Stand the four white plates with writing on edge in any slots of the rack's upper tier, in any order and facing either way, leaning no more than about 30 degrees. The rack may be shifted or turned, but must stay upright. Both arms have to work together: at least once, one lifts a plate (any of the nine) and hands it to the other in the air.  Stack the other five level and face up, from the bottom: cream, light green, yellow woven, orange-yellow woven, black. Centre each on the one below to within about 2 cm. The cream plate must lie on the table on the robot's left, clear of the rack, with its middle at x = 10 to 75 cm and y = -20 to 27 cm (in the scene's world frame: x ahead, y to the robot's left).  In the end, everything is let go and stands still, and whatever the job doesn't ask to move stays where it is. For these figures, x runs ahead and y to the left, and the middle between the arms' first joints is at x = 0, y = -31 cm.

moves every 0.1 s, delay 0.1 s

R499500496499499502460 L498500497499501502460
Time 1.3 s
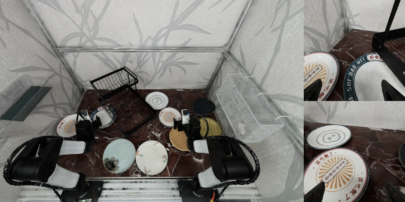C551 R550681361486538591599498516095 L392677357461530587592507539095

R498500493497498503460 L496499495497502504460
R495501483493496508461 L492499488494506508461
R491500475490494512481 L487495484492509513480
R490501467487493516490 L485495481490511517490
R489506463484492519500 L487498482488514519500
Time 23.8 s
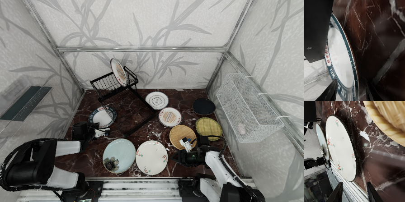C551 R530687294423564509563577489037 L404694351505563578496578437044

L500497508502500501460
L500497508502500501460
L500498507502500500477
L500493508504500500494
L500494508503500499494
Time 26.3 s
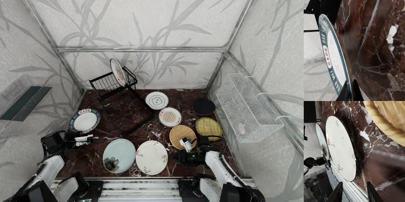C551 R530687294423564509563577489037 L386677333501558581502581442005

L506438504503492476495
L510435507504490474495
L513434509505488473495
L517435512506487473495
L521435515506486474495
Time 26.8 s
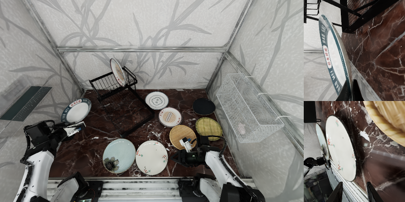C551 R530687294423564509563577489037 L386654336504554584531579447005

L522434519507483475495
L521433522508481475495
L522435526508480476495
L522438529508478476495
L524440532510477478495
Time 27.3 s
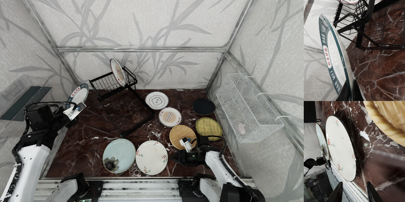C551 R530687294423564509563577489037 L399631346506548587560568458005

L524440534511476479495
L523441536513476480495
L523440539514476481495
L518446535514478484495
L514450531514480486495
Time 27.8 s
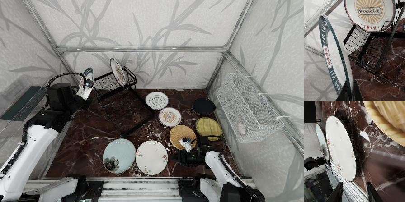C551 R530687294423564509563577489037 L416615361500543590581553475005

L509456525513482487495
L511458525514483488495
L514459526514485488495
L515462525513487489495
L516462527514488488495
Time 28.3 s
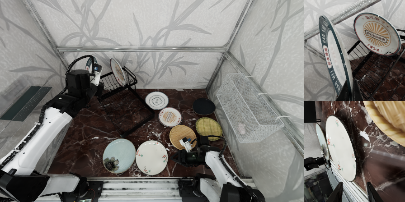C551 R530687294423564509563577489037 L427606373491536593591542492005

L516463527514488487495
L517464527514489486495
L520468528515490484495
L520471527515491483495
L518473525514493483495
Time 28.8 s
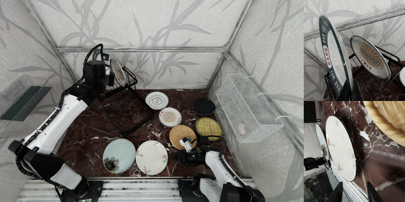C551 R530687294423564509563577489037 L438601385488530595596528504005

L509474516513494487495
L506475512512495488495
L505476509512496488495
L508476510513496488495
L508480509512498488495
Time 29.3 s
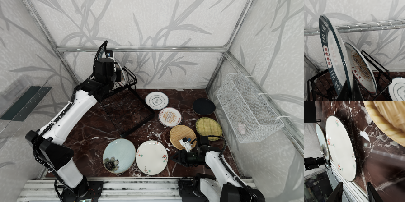C551 R530687294423564509563577489037 L444601392488527596599513508005

L507482507511498489495
L505481506510498490495
L505483506510499491495
L505486506508500493495
L505487505508500493495
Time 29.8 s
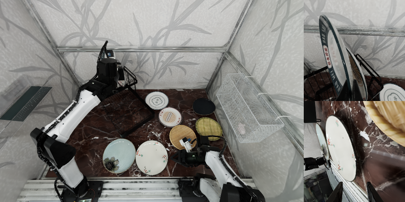C551 R530687294423564509563577489037 L448601394490523597600502510005

L506489505508500493495
L505489504507500495495
L504491503506501497495
L502492503505500499495
L501492502504500499495
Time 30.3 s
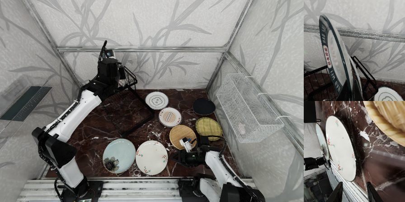C551 R530687294423564509563577489037 L449600395491521597599495510005

L500492502504500499495
L500491502505500500495
L500492502504500500495
L500494501503500500495
L499496500
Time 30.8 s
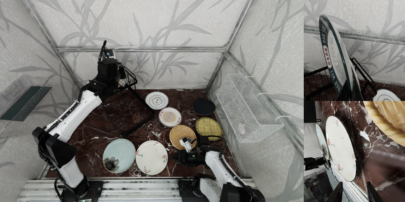C551 R530687294423564509563577489037 L450599395492518598599493510005

L499498500
hold
hold
hold
hold
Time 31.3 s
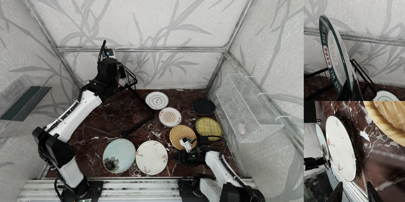C551 R530687294423564509563577489037 L450598395492517598599494509005

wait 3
R498503500
R497505501
R492512502
R489518502
R483519503
R481516508
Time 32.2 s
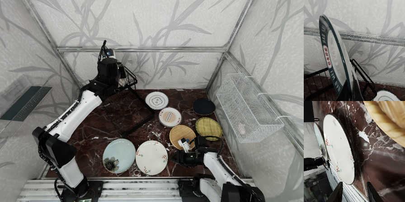C551 R528690294423564508563577489037 L450598395492517598599494509005

R476510511502503499500
R473505514503504500500
R477501515503505500500
R484499516502506500500
R492499514502506500500
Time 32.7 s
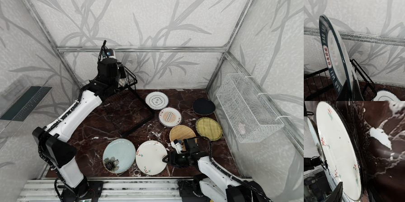C551 R518694294424564505564576490037 L450598395492517598599494509005

R496501510502505500500
R498502507502503500463
R498502503502502500463
R497500502502500501485
R499501502502500500495
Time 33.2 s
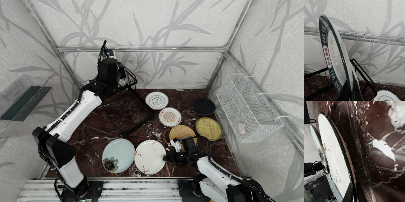C551 R517694296424564509563577488006 L450599395492518598599494509005

R500501502502500500495
R500500501501500500495
R500490501502500504495
R499480501502500508495
R494467501503500512495
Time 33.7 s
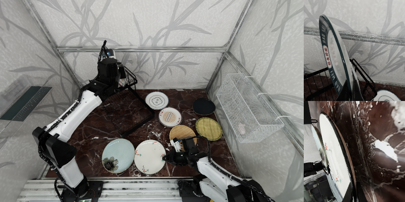C551 R517693297423563510562577489005 L450599395492518598599494509005

R489457501503498515496
R476450503505496516496 L499501499
R465444507506494516496 L498504499
R463444510508493515496 L498504499501501499495
R460443515510495515496 L498502498502501497495
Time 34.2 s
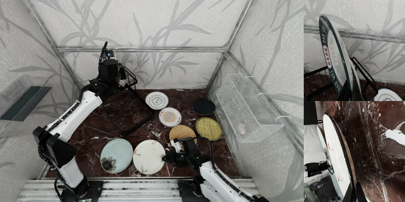C551 R514688294422562509560578485005 L450602396492520598599496509005

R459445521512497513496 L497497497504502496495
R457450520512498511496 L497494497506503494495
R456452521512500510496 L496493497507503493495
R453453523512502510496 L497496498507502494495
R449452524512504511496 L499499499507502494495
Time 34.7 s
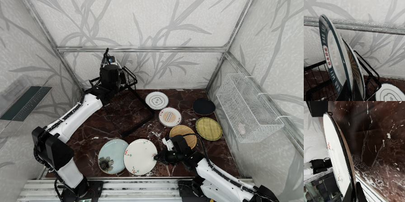C551 R502682294421561506560579488005 L449609395493522597600495508005

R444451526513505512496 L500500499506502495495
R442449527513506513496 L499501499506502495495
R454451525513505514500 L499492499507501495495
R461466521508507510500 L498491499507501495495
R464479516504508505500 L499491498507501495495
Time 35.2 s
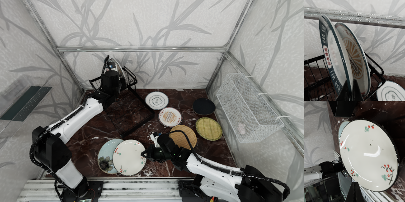C551 R485673298417555512555583494000 L448617394493523597600495508005

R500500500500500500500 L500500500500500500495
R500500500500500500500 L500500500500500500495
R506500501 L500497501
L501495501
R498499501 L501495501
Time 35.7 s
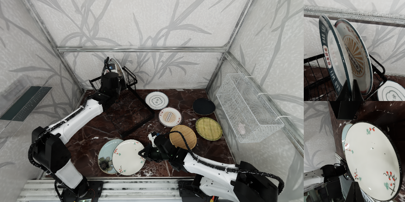C551 R482673298418555514555583492000 L448618394493523597600494508005

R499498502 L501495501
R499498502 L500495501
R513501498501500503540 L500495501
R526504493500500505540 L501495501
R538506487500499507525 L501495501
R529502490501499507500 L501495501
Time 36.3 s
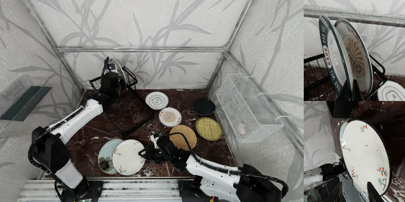C551 R487675296417554514553584490039 L448618394493523597600494508005

R524505489501497507500 L500495501
R522511488500496506500 L500495501
R517518490500497505500 L501495501
R506518493501497505500 L501496501
R491515497503496504500 L501497501
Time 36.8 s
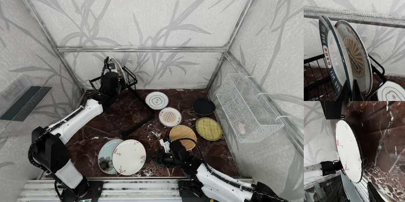C551 R497680293414550514548587487039 L448617394493522597599494508005

R484513502504497504500
R472509507505498505500
R464506510506500507500
R466497513507501508500
R469486517509503510500
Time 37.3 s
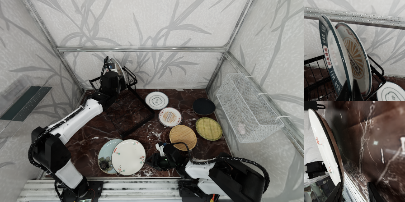C551 R491693291416554507553584486039 L448617394493522597599494508005

R477486516507504508500
R485490511505503506500
R490491508503502504500
R493490507503502504461
R494491505503501503461
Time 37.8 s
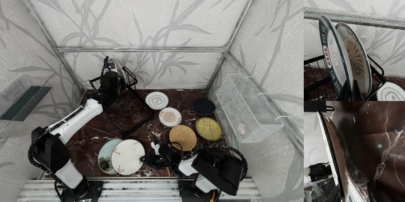C551 R485692294414549511548587489028 L448617394493522597599494508005

R496493504502501503483
R499497502501501501495
R499498502501501500495
R499498502501500500495
R499496502
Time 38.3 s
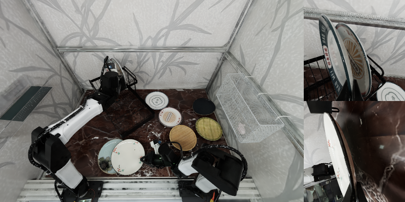C551 R484691295412547512546588490006 L448616394493521597599494508005

R500493502
R500484502
R500476502
R495466502503501501495
R489455503504501503495
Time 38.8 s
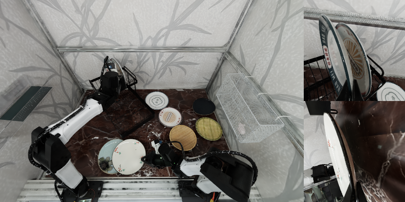C551 R486689294415551513550586488006 L448616394493521597599494508005

R476447504507503507495 L500502500
R466443506508504509495 L499502499501500499495
R467449507507505510495 L499502499
R462457512506507510495 L499504498503501498495
R457462515506508510495 L498508497503501498495
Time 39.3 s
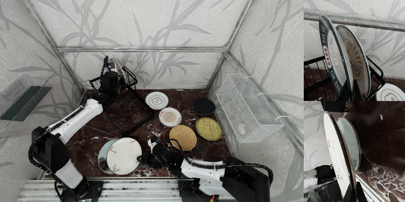C551 R479680293417554517553584489006 L448615394494520598599493508005

R451465517507508510495 L498511496503502498495
R450463517507507512495 L498509495502502498495
R448462518507507513495 L500504494502503498495
R444463519507507513495 L501501494501503498495
R441463519506507513495 L502500493501503498495
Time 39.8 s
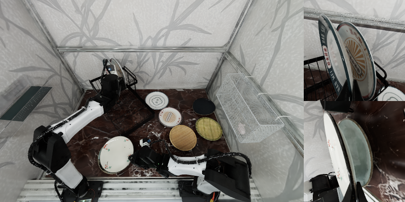C551 R466682295422559523557581488006 L446618395492516598599491510005

R440464518505507513495 L502499493500504498495
R441466517504506512495 L502499493500504498495
R442470517504506511495 L502498494500503498495
R443472515503506510495 L502497495500502499519
R444474513502506509495 L501498497500501499519
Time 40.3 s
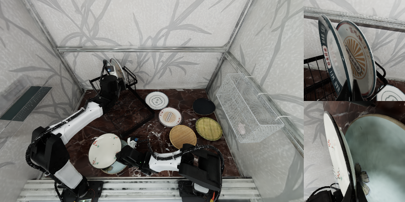C551 R447683299425559529558580486006 L447619394494516599599490507007

R444474512501506508495 L500499496500500500515
R444473512501506508495 L498508495497499501500
R444473512501507509495 L499516490495498503500
R445474511500507509495 L498519486494498503500
R449476510500507509495 L499517482494498503500
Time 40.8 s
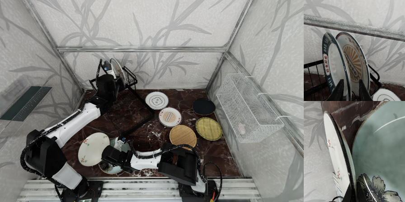C551 R429685301428562532560578483006 L447613392497511599599487504023

R452477510500507509495 L499514481494498503500
R452477511501508510495 L498513480494497503500
R449478511501509511495 L497516478494496503500
R461475510501508511495 L496520485493495504500
R464476511502508512495 L495523488492495504500
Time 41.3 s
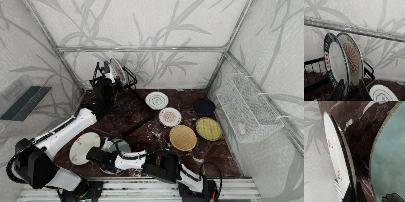C551 R413688302431564535560577477006 L448610383500509600599485502023

R468477512502508512495 L494523491492495505500
R464477515503508514495 L494525491491495505500
R466477513503507514495 L495523491491496505500
R470475511503507514495 L495523492492496505500
R474474510503506513495 L495525494492496505500
